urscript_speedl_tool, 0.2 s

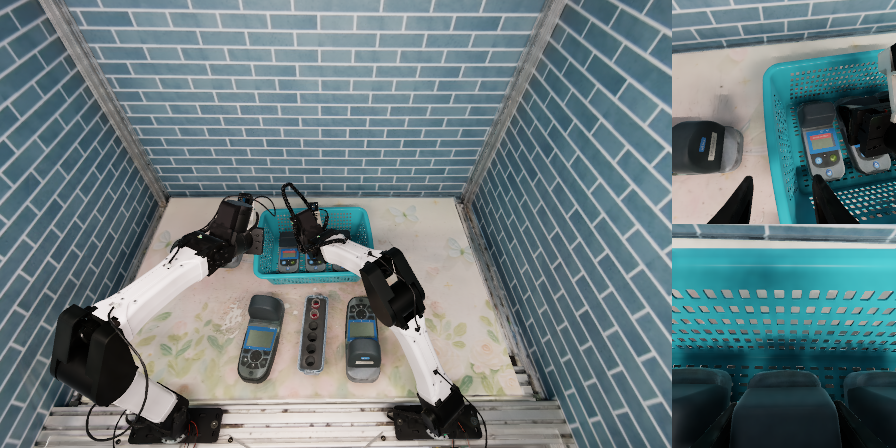R -58 830 642, -6 71 71, 100 0 8, 65. L -215 693 540, 8 69 72, 99 0 -10, 45. Camera 890, 1 76 64, 100 -1 0

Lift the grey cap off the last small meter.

speedl(in_tool([0.107, -0.003, -0.094, 0.08, 0.17, 0.08]), a=5) # right
rq_move(118) # right
speedl(in_tool([0.000, 0.000, 0.000, 0.00, 0.00, 0.00]), a=5) # left
rq_move(132) # left
